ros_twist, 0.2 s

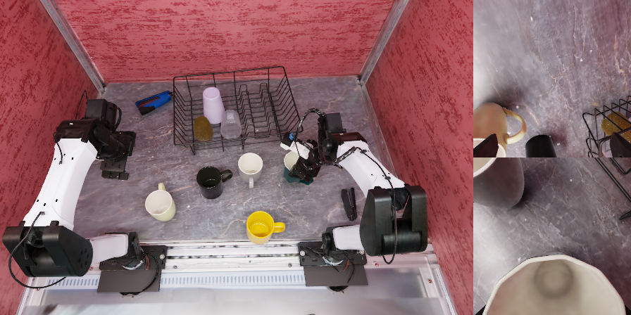R 267 -219 96, 25 43 -87, 86 -50 0, 83. L 248 301 186, 27 -1 -96, 96 -11 26, 93. Camera -159 -29 889, 50 1 -87, -2 -100 -2

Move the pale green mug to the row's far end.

right_twist: {linear: {x: -0.005, y: 0.000, z: 0.012}, angular: {x: -0.01, y: 0.00, z: -0.01}}
right_gripper: {position: 0.066}
left_twist: {linear: {x: 0.000, y: 0.000, z: 0.000}, angular: {x: 0.00, y: 0.00, z: 0.00}}
left_gripper: {position: 0.094}
